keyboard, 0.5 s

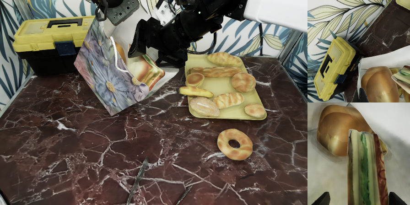R -18 258 376, -60 73 32, 80 55 25, 72. L -81 173 450, -1 64 77, 61 61 -50, 2. Camera 511, 1 74 67, 100 -1 0

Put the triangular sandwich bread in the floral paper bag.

R> d34 r47 s26 i5 e1 j3 x1 L> x2
